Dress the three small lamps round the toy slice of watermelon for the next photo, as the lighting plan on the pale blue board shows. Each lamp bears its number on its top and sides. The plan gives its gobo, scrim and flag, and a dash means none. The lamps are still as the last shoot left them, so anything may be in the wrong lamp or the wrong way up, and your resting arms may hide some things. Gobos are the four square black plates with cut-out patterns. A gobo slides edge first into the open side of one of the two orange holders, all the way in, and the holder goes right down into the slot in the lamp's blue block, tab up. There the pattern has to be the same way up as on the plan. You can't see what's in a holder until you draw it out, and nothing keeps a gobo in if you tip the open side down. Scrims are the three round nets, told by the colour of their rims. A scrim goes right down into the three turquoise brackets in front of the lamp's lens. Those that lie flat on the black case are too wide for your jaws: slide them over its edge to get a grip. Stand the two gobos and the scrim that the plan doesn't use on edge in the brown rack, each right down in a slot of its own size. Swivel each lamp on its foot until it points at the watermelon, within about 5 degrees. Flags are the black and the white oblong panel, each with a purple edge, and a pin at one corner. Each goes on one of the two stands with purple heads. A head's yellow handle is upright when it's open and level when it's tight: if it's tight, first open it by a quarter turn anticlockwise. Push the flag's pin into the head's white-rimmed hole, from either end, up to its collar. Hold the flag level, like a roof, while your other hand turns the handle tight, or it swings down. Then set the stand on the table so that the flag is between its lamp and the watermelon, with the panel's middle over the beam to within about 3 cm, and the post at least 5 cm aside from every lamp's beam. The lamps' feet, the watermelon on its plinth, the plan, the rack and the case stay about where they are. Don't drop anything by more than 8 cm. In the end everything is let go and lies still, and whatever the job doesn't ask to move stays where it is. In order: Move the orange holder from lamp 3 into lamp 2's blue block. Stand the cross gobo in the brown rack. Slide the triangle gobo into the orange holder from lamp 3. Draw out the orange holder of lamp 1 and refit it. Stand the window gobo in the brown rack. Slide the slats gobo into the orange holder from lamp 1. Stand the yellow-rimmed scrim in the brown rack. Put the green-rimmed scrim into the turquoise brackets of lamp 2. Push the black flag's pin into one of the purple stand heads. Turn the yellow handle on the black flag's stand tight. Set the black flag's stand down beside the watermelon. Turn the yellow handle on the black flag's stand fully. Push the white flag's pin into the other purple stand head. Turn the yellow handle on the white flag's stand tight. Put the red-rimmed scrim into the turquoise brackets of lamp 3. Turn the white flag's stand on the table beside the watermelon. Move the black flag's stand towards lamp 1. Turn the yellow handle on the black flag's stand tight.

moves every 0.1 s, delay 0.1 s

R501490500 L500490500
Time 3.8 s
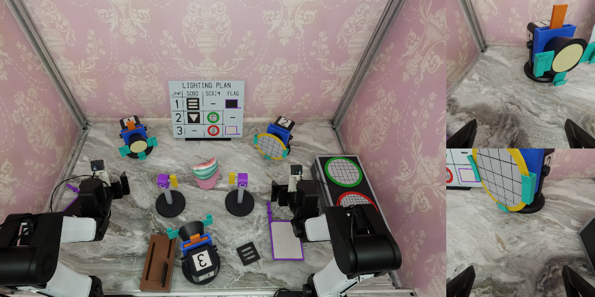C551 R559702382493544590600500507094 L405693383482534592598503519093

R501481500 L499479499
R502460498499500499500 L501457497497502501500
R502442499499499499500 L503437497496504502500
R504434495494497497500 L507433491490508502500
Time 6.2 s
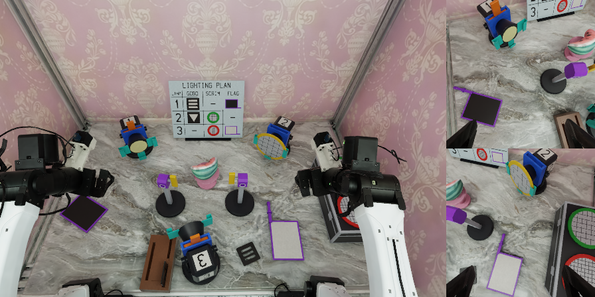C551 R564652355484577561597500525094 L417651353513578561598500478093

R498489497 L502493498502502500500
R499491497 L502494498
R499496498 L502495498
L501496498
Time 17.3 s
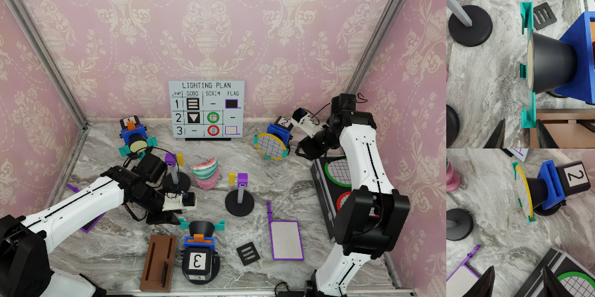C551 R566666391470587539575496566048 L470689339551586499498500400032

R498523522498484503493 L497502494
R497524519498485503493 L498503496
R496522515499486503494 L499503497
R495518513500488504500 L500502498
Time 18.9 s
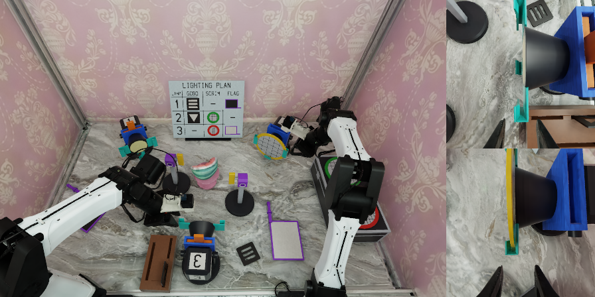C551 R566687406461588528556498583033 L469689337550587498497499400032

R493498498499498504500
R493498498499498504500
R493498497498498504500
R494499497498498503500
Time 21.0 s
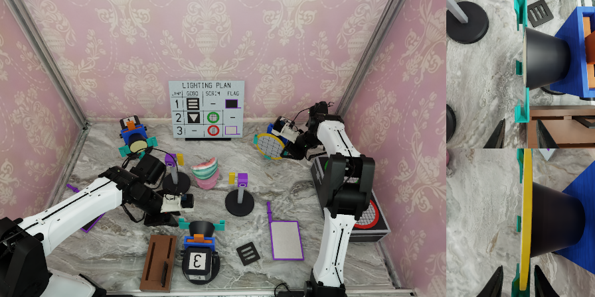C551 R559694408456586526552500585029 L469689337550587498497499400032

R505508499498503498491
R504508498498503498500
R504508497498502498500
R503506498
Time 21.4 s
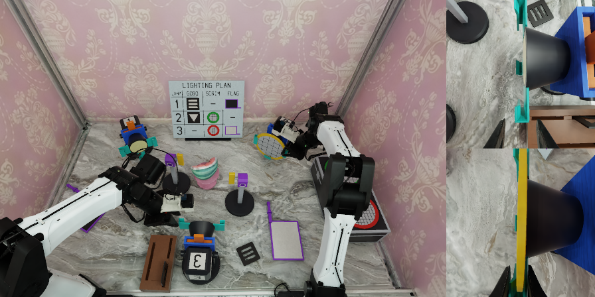C551 R559695408457586527553500585017 L469689337550587498497499400032

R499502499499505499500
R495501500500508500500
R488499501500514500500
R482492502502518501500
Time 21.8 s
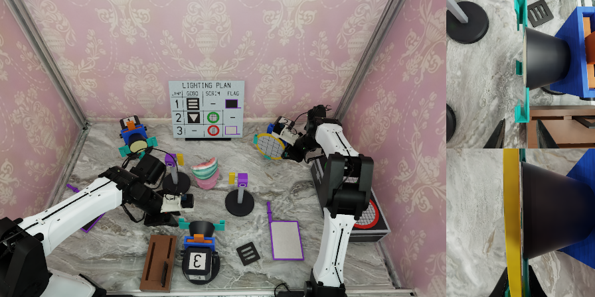C551 R559699408460588527558502582017 L469689337550587498497499400032

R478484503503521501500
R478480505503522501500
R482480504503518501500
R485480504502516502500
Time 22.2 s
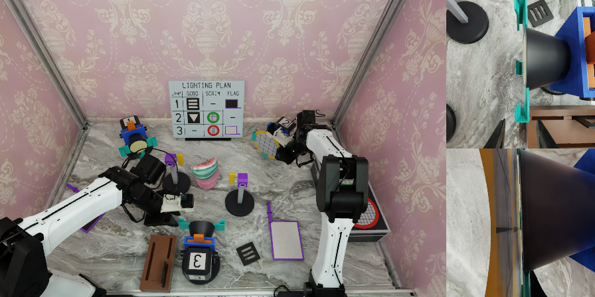C551 R554701409467588533572501569017 L469689337550587498497499400032

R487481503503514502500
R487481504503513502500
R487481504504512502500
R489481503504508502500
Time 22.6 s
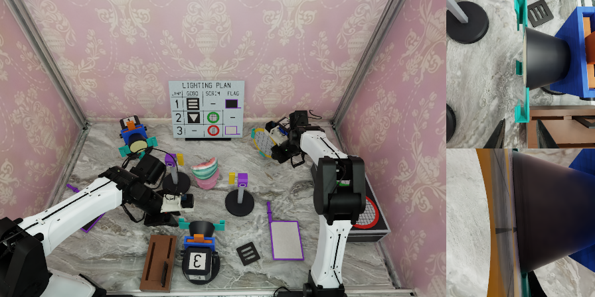C551 R551701410473589537582501558017 L469689337550587498497499400032

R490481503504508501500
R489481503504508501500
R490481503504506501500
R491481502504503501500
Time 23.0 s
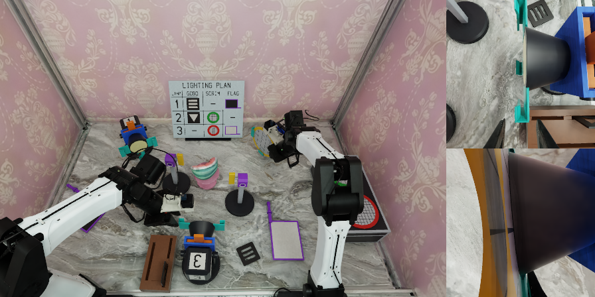C551 R550701411476589539587501550017 L469689337550587498497499400032

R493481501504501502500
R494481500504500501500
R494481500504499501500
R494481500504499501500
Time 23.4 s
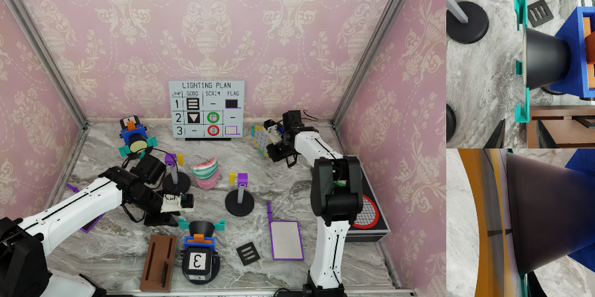C551 R549701411478589540588501547017 L469689337550587498497499400032

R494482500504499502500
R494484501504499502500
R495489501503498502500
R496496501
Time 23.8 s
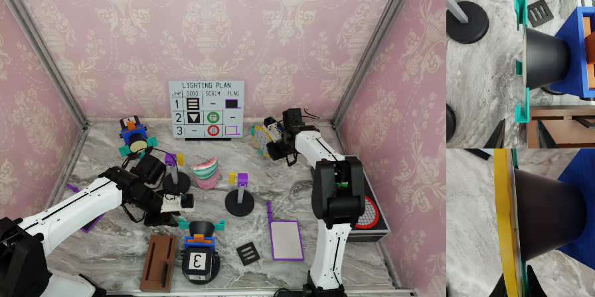C551 R548696411478588543588499547017 L469689337550587498497499400032

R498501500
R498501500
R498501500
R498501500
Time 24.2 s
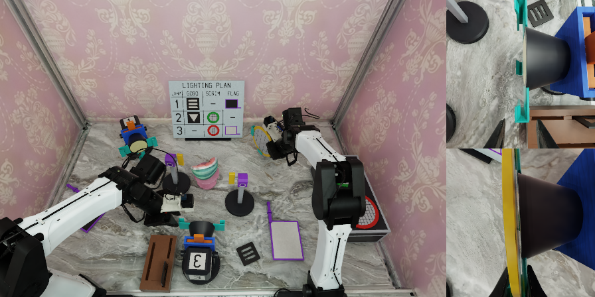C551 R548696411477587543588500547017 L469689337550587498497499400032

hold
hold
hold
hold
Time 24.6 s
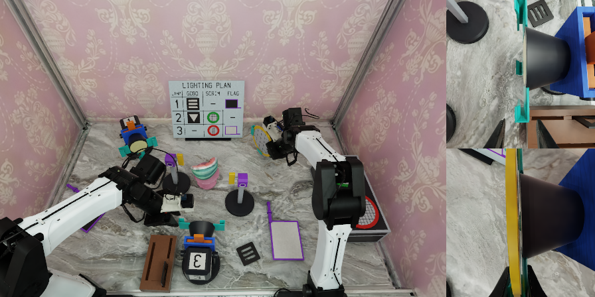C551 R548696411476587544588500548017 L469689337550587498497499400032

hold
R500501500499500500515
R500501500499500500515
R503501501499501499509
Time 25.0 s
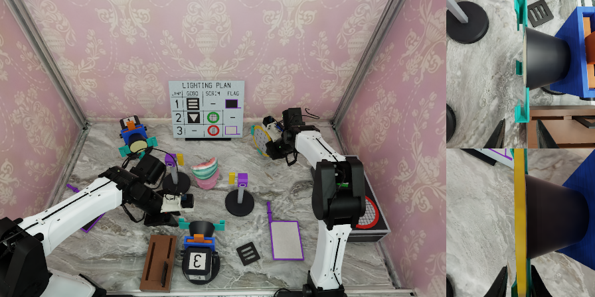C551 R546696411474587543587502549028 L469689337550587498497499400032

R507501502500502497500
R507501502500502497500
R507501503500502497500
R510492499501502497500
R514483495501503498500
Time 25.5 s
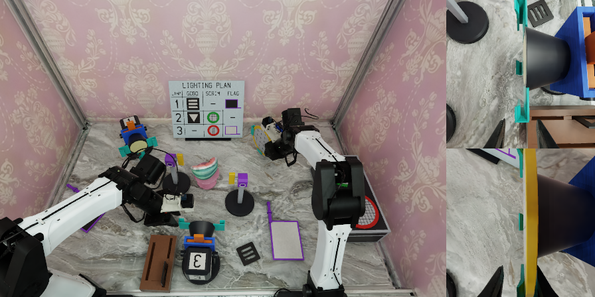C551 R546696410474587542587502549032 L469689337550587498497499400032

R508466488502500499500
R500451483503498500500
R485442475505493503500
R472440468506490505500
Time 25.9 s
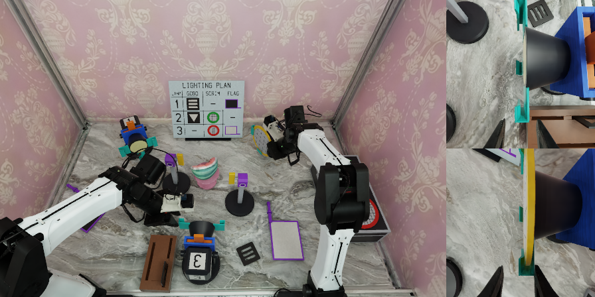C551 R548689406475588542587501550032 L469689337550587498497499400032

R465451465505487507500
R463465465504486507500
R467480465501487506500
R479494475499491504500
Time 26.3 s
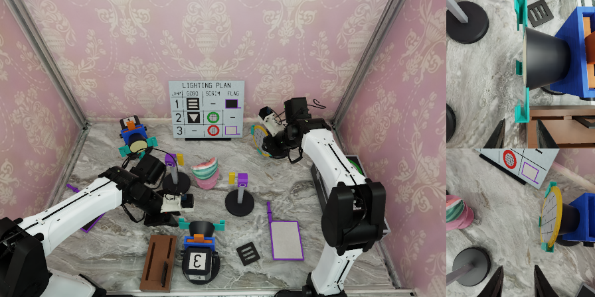C551 R538671397466582545580501559032 L469689337550587498497499400032

R478493474500491505500
R476490472502490506500
R471485466503488506500
R476485476504490506500
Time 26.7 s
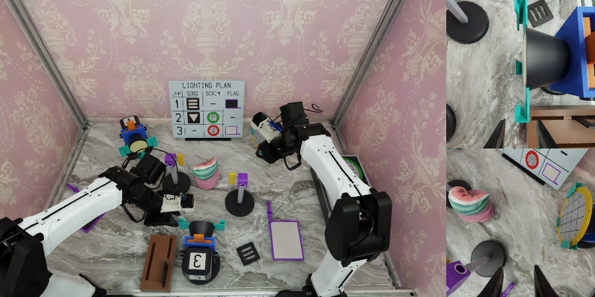C551 R532669389459581542575504567032 L469689337550587498497499400032

R477487475504490506500
R477492472503489506500
R472492466503487507500
R477490476504490506500
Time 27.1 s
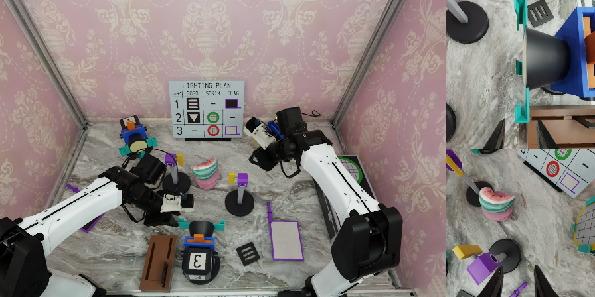C551 R525665379451578539567505574032 L469689337550587498497499400032

R478490476505489507500
R477492473505489507500
R473494465505486508500
R478494475504489507500
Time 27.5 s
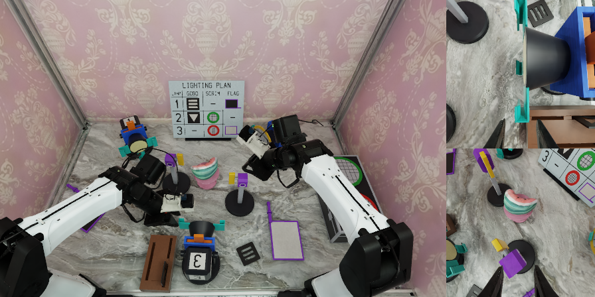C551 R519663369444575535558506581032 L469689337550587498497499400032

R480494475505489508500
R479497473505488508500
R476500463505485508500
R480496474505488507500
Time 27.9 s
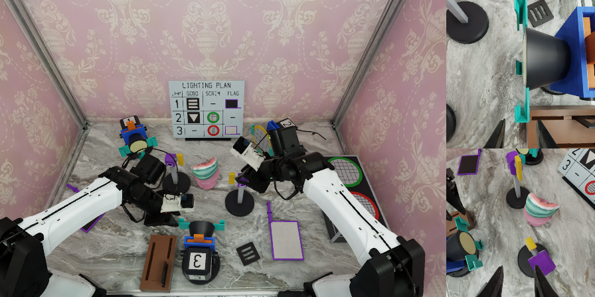C551 R513662359436570530549507587032 L469689337550587498497499400032

R481497475505488508500
R481501472505488508500
R478506462505485509500
R483501473504488508500
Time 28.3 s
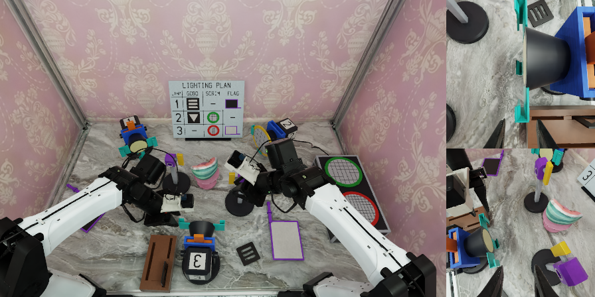C551 R509663349429566524537506593032 L469689337550587498497499400032

R483501475505488509495
R482504473505487509495
R480511462505485509500
R484505474504488508500
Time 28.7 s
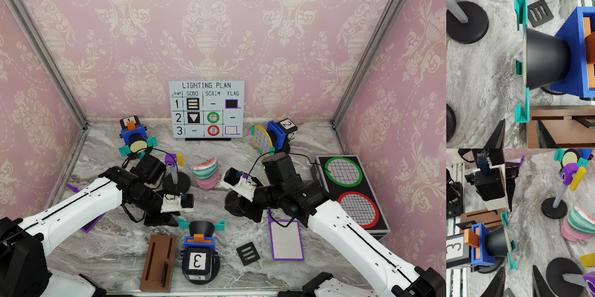C551 R504665338423561517525505597028 L469689337550587498497499400032

R484505477505489508500
R484507479504490508500
R484512474504489508500
R485509478503490508500
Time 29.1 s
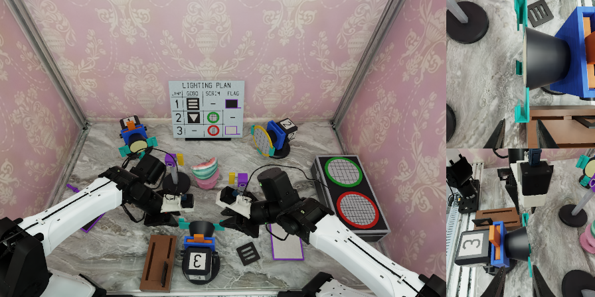C551 R501669329418557509513503599028 L469689337550587498497499400032

R487503486503493507500
R487501491502495506500
R487502494502496505500
R488504495501497505500
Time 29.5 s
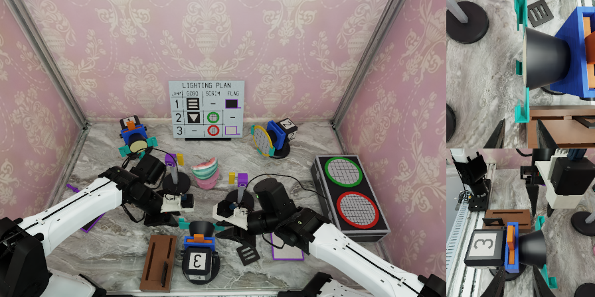C551 R498672323416553504505501600028 L469689337550587498497499400032

R489505496500498504500
R490506497499499503500
R490506497499499503500
R490508498
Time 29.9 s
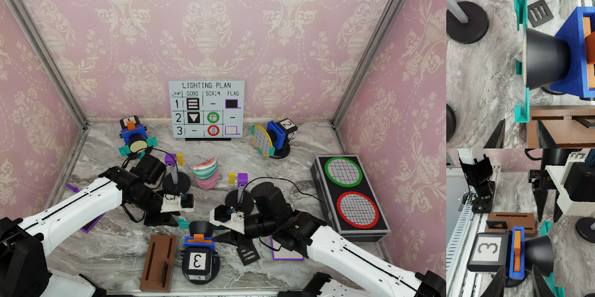C551 R496672321414551502502500600028 L469689337550587498497499400032

R491509499499500502500
R493506501
R496505503
R497504503
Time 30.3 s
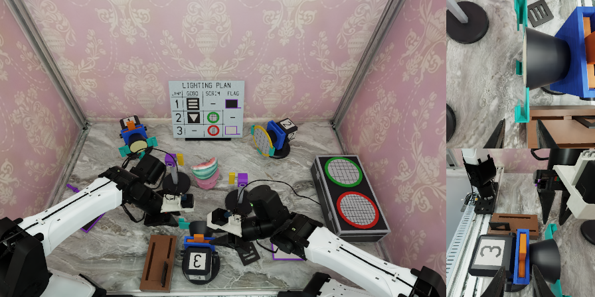C551 R494674320413550500500500600028 L469689337550587498497499400032

R497504503
R498505503
R498504503
R498504502
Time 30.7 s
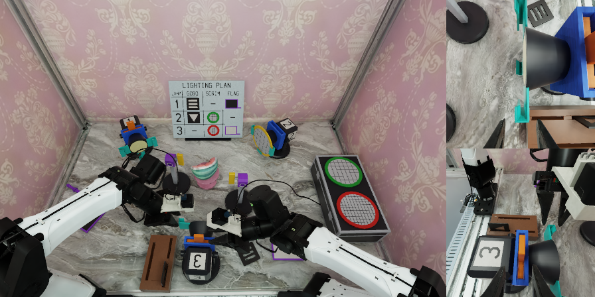C551 R494674320413550500500500600028 L469689337550587498497499400032

R498502502
hold
hold
hold
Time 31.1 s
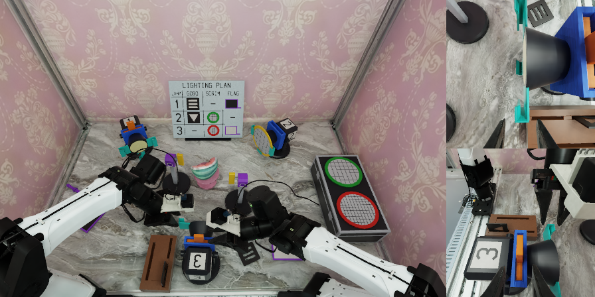C551 R493675321413549501501500600028 L469689337550587498497499400032

hold
hold
R494505500
R488508500499502499500
R489507501
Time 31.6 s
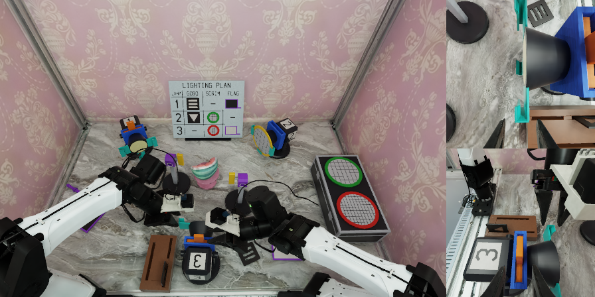C551 R492675320413550501501501600028 L469689337550587498497499400032

R489505503
R490502505501503501500
R489503504
R490503504
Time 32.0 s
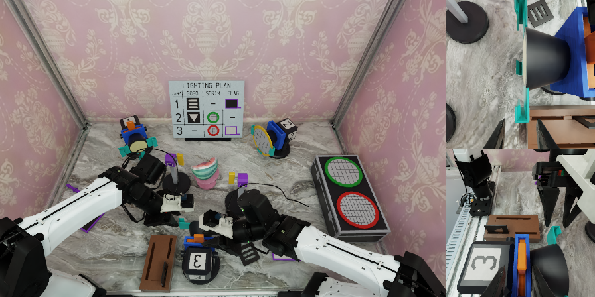C551 R489678320414551501502502600028 L469689337550587498497499400032

R492501504
R492500504
R492500503
R491501503
